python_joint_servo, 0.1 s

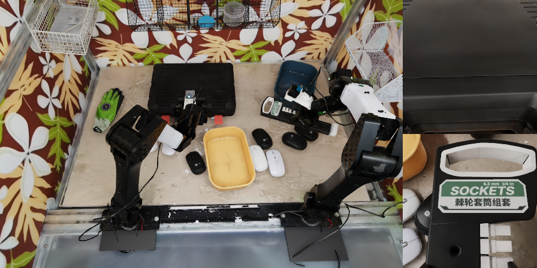R joints -15 92 69 -59 -39 -76, 325 -276 135, 26 58 -77, 90 -43 -2, 56. L joints -36 114 47 43 -31 -13, 437 93 63, 93 -5 -36, -6 -100 -1, 81. Camera -186 44 869, 52 1 -86, -2 -100 -2
right.servo_j([-0.254, 1.611, 1.206, -1.024, -0.678, -1.329])
right.gripper.move(0.056)
left.servo_j([-0.623, 1.995, 0.817, 0.754, -0.540, -0.221])
left.gripper.move(0.081)

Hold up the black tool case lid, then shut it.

right.gripper.move(0.038)
left.servo_j([-0.685, 1.965, 0.797, 0.751, -0.485, -0.190])
left.gripper.move(0.095)
